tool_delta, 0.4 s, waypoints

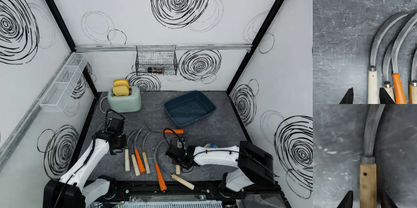R 129 856 292, -7 94 34, 99 11 -7, 36. L -211 771 350, -3 94 33, 98 -4 18, 33. Camera 883, 0 76 65, 100 0 0

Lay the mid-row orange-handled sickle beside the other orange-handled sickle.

R502500512501500500501 L435581493512492478499
